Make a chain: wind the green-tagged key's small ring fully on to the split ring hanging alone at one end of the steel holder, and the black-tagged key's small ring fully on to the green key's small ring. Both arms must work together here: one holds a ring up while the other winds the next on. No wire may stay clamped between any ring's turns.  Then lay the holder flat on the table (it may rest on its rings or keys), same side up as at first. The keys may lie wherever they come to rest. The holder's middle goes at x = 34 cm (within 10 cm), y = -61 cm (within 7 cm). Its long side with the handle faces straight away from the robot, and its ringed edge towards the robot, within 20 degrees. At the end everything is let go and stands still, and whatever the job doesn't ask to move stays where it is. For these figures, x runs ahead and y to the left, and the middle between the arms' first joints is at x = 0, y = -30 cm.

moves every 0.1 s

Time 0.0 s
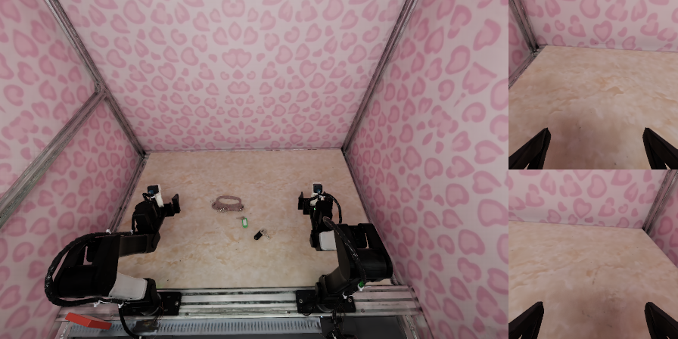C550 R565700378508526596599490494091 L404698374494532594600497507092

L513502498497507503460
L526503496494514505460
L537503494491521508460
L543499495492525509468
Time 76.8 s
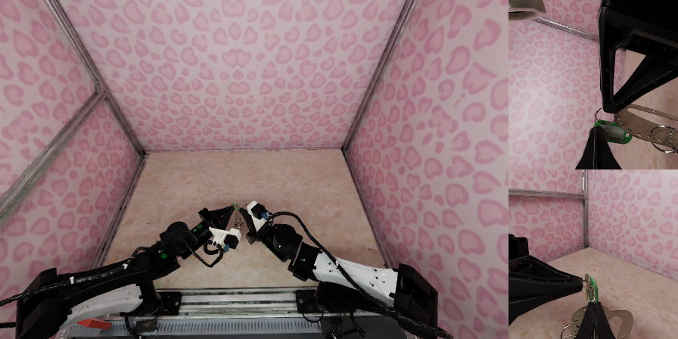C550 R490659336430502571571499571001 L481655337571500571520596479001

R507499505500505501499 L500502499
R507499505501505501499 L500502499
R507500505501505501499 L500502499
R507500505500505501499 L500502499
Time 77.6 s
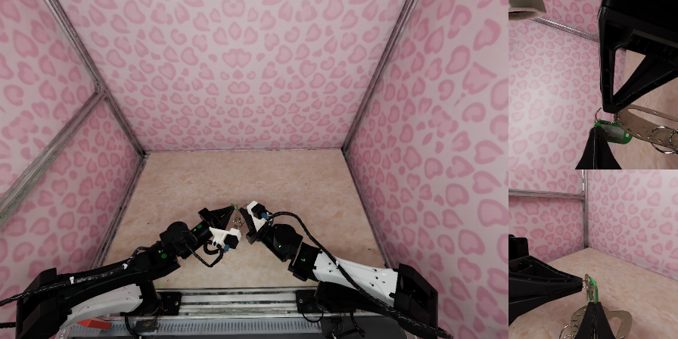C550 R490659336430501571571499570001 L482655337571500570520596479001

R507500505500504501499 L500502499
R507500505500504501499 L500502499
R507500505500504501499 L500502499
R506500505500505500499 L500503499
R506500505500505500499 L499503499
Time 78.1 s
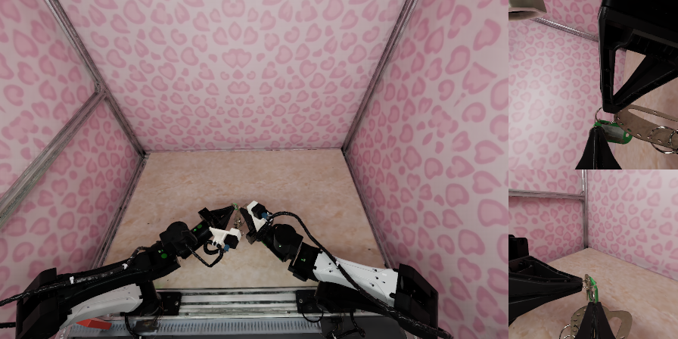C550 R490659336430501571571499570001 L482655337571500570520596479001

R506501505500504500499 L499503499
R506501506500505500499 L499503499
R506500505500505500499 L499503499
R506501505500504500499 L499503499
R506501505500504500499 L499503499
R506501506500500500499 L500502499501504499500
R505502506500496500499 L500502498503508497500
R504502505500492500499 L501502497505511496500
R503504504500491499499 L502502495506514495500
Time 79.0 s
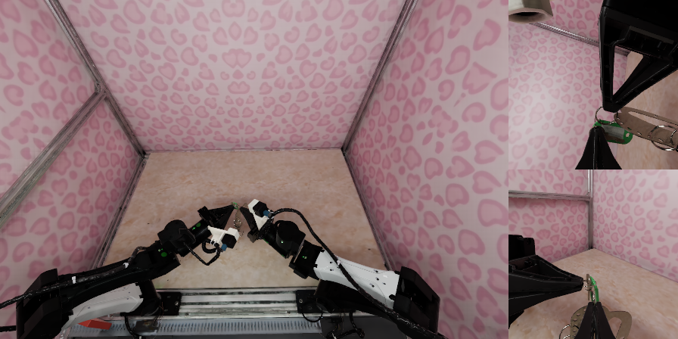C550 R490659337425501566566499575001 L481654338575497566522596480001

R503502494500485499499 L503498485509518493500
R502499484499480499499 L503494476512522492500
R501499479499480499499 L503491471513521495500
R499500478499482498499 L503491472512519499500
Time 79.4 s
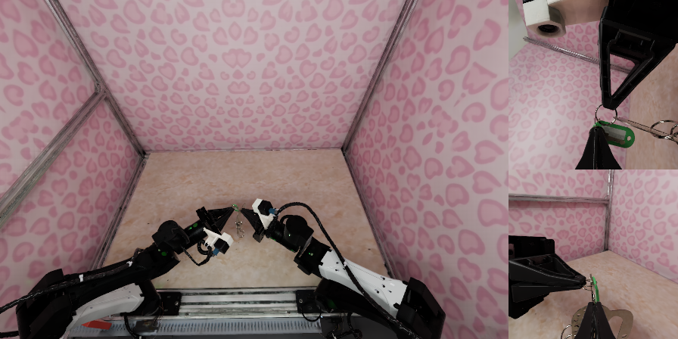C550 R491656334415499552552499585001 L482652334584486553525596485001

R497502479498484498499 L501493473511516502500
R496504478497484497499 L500495473511516503500
R495505477491483497499 L500495472506517506500
R495505476484483497499 L501495471501518508500
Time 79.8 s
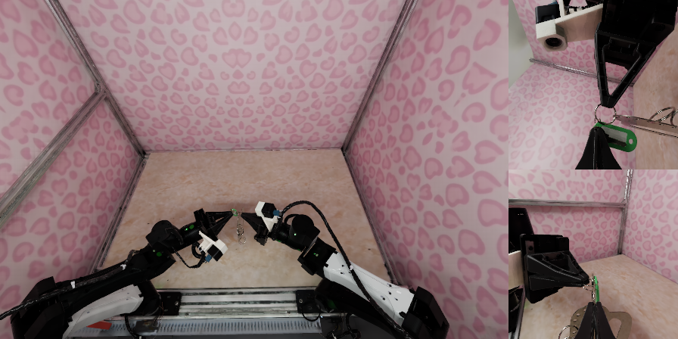C550 R491654328409498541541500591001 L481650329590486541520597489001

R495504475479482498499 L501492469496520509500
R495502473476481498499 L502489468494521509500
R495506473473481498499 L502493468491522510500
R494510472471480497499 L502496467488523510500
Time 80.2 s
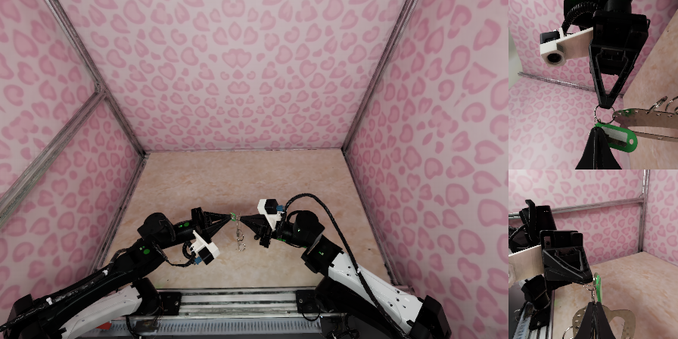C550 R491649323404499528527514595001 L481645323596495529511598481001

R494514477476484496499 L502501472490520508500
R494514476476484497499 L502500471490519504500
R495513475477484497499 L502499471490519502500
R495510474478483498499 L502495470490519500500
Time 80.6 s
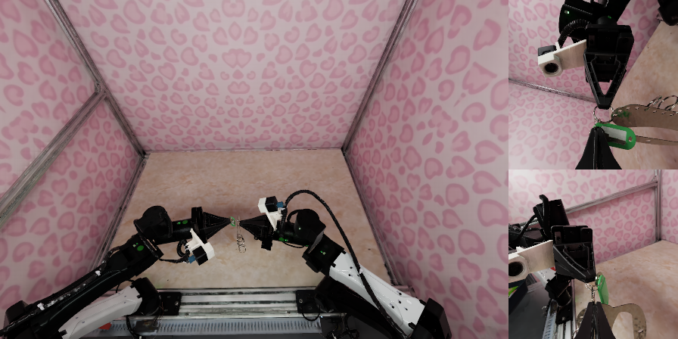C550 R490650318402501519519529594001 L481645320598503520504595469001

R495508477482485497499 L502494473493517499500
R495508479483486497499 L502493474494516498500
R495508479484486497499 L501493474495516497500
R494507478484486498499 L501491473494516496500
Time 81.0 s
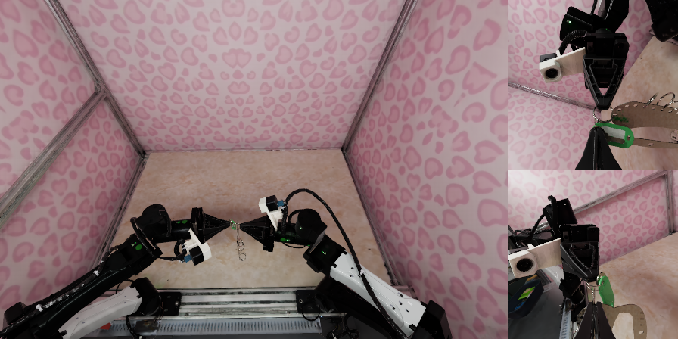C550 R490649316401500514513538592001 L481645318599504515502593463001

R494506477484486498499 L501491473494516495500
R494506477484485499499 L501490473494516495500
R494506479487487498499 L501490475497515495500
R494507481490488497499 L501491477500514496500
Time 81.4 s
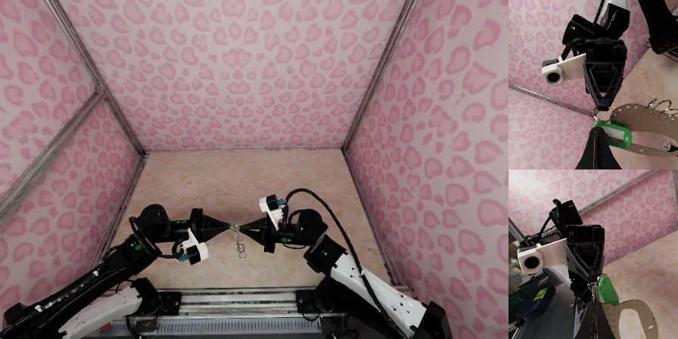C550 R490648314401499510508546588001 L481644316599502510503589455001

R494509483492489497499 L501493479501513496500
R494510485493490496499 L501494480502512497500
R494510486494490496499 L501494481502511497500
R494511486494490496499 L501495482503511497500
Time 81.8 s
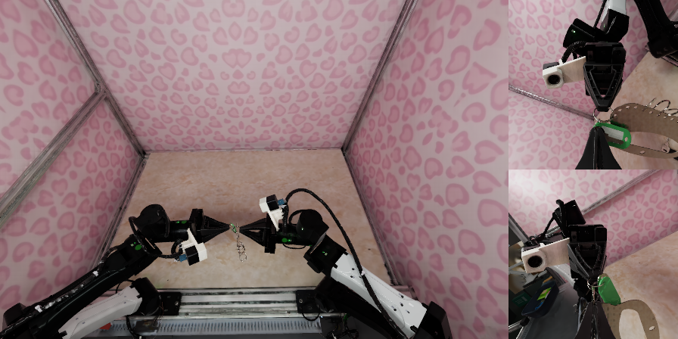C550 R490647312400498508506548588001 L481643315600501508502589454001

R494511488494491496499 L501495483503510497500
R496510490495493496499 L501495484503509497500
R497508491496494497499 L501495486503508498500
R497509492496495497499 L501496487503508498500
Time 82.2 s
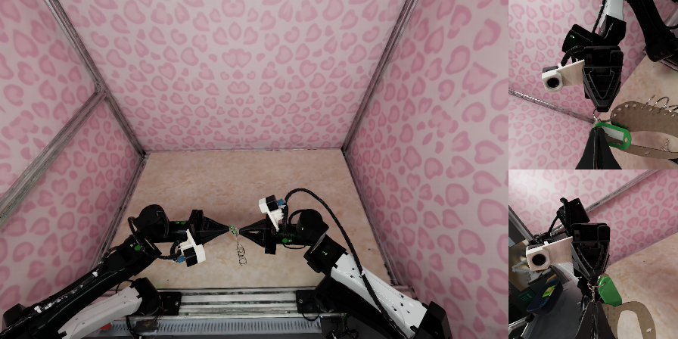C550 R490647311400498504503548587001 L481643314600501505501589454001

R497509493496496497499 L502496488502507498500
R497509495497497497499 L502496490502506498500
R497509496497498497499 L502496491502505498500
R498509497497498497499 L502497492502505498500
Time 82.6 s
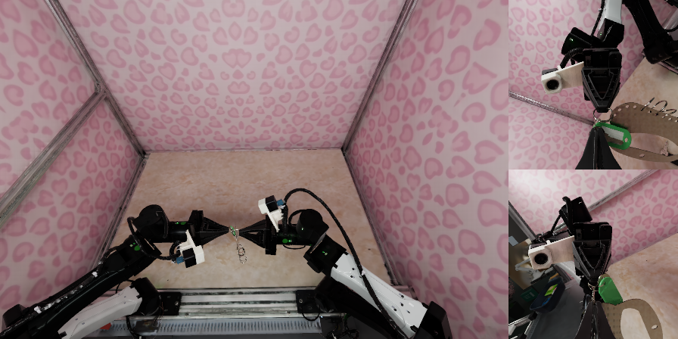C550 R490647310400498503502549587001 L481643313600501504501589454001

R498509497497498496499 L502497492502505498500
R498509497497498496499 L502496492502505498500
R498509498497498497499 L501496492502504498500
R498510499497499497499 L501496493502504498500
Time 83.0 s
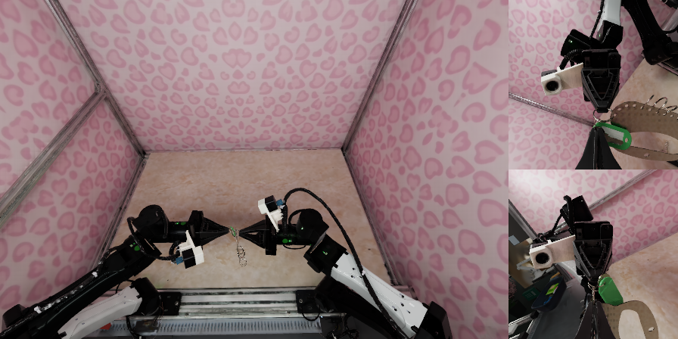C550 R490647310400499502501549587001 L481643313600501503501589455001

R498510499498499497499 L501497494502504498500
R498510499498499497499 L502497494502504498500
R498510499498499497499 L502497494502504498500
R498510499498499497499 L501496494502504498500
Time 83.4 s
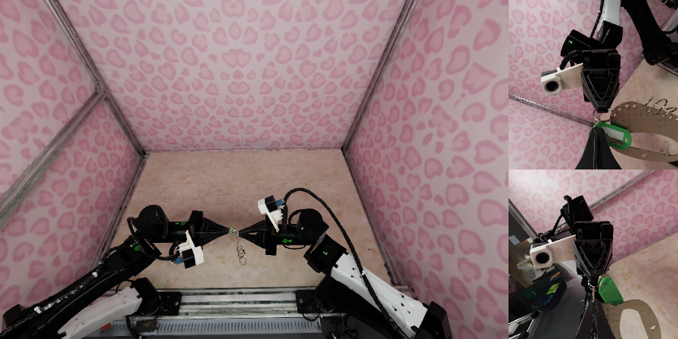C550 R490647309400499501501549587001 L481643312600500502501589455001

R498510500498500497499 L501496494502504498500
R498510500498500497499 L501496494502503498500
R498510500498500497499 L501496494502503498500
R498510500498500497499 L501496494502503498500
R498510500498500497499 L502497495502503498500
